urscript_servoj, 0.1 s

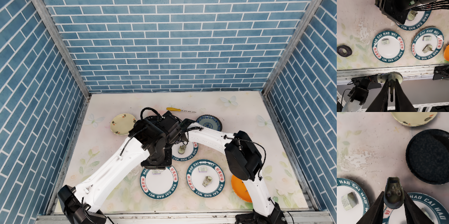R joints 42 128 101 -36 -12 -18, 377 81 62, 20 46 -87, 89 -45 -3, 36. L joints -47 93 100 -92 0 -40, 196 91 226, 4 -5 -100, -13 -99 5, 12. Camera -78 74 899, 61 -5 -79, -10 -99 -1
servoj([0.7410, 2.2282, 1.7679, -0.6207, -0.2035, -0.3155]) # right
rq_move(156) # right
servoj([-0.8216, 1.6292, 1.7406, -1.6075, 0.0058, -0.7032]) # left
rq_move(221) # left

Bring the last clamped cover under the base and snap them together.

servoj([0.7750, 2.0678, 1.5344, -0.5029, -0.2671, -0.4147]) # right
rq_move(169) # right
servoj([-0.8163, 1.5965, 1.7575, -1.6195, -0.0058, -0.8321]) # left
rq_move(255) # left
